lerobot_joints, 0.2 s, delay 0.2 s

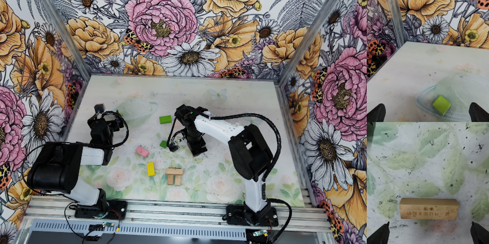R joints 40 115 85 -59 0 -77, 284 -61 48, 0 0 -100, 89 46 0, 92. L joints -1 91 20 56 -17 -2, 391 341 120, 93 27 -24, 26 -96 -4, 93. Camera -106 -24 897, 52 1 -85, 4 -100 1
{"right_j1.pos": 40.4, "right_j2.pos": 115.4, "right_j3.pos": 84.5, "right_j4.pos": -59.3, "right_j5.pos": 0.0, "right_j6.pos": -76.8, "right_grip.pos": 99, "left_j1.pos": -1.3, "left_j2.pos": 91.1, "left_j3.pos": 20.4, "left_j4.pos": 56.5, "left_j5.pos": -16.6, "left_j6.pos": -1.6, "left_grip.pos": 100}

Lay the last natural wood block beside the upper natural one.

{"right_j1.pos": 40.8, "right_j2.pos": 117.3, "right_j3.pos": 82.2, "right_j4.pos": -54.8, "right_j5.pos": 0.0, "right_j6.pos": -73.0, "right_grip.pos": 100, "left_j1.pos": -1.3, "left_j2.pos": 91.1, "left_j3.pos": 20.4, "left_j4.pos": 56.5, "left_j5.pos": -16.6, "left_j6.pos": -1.6, "left_grip.pos": 100}
